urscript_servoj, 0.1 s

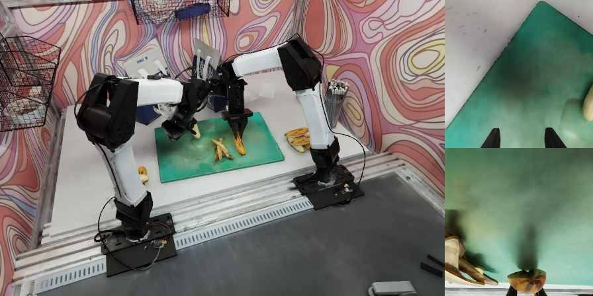R joints 34 117 90 -78 -12 37, 247 -93 62, -33 4 -94, -8 -100 -1, 15. L joints -46 91 65 -51 -29 -75, 277 131 104, 47 20 -86, 51 -86 8, 39. Camera -475 210 709, 70 -23 -67, -32 -95 -1
servoj([0.6017, 2.0419, 1.5747, -1.3674, -0.2146, 0.6477]) # right
rq_move(214) # right
servoj([-0.8110, 1.5881, 1.1269, -0.8982, -0.5123, -1.3027]) # left
rq_move(149) # left

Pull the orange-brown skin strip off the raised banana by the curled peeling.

servoj([0.6055, 2.0539, 1.5747, -1.3702, -0.2176, 0.6493]) # right
rq_move(219) # right
servoj([-0.7795, 1.4900, 1.0771, -1.0963, -0.5175, -1.5521]) # left
rq_move(146) # left
